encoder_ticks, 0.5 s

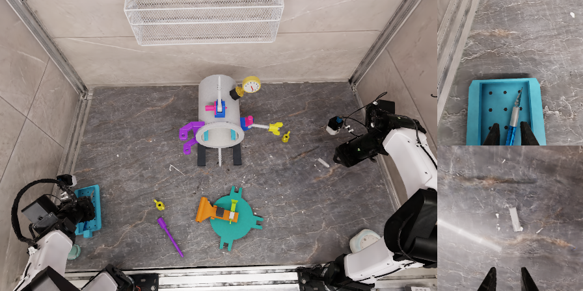R joints -15 101 80 -61 -8 -40, 346 -373 108, 15 12 -98, 43 -90 -4, 24. L joints 43 72 24 -7 18 25, 253 454 40, 62 12 -78, 19 -98 1, 17. Camera 33 30 838, 45 -2 -89, -4 -100 0
1883,3198,2953,1351,1953,1592,24,2533,2869,2320,1968,2253,2333,17

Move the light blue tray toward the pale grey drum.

1883,3198,2953,1351,1953,1592,24,2545,2848,2296,2006,2258,2316,17
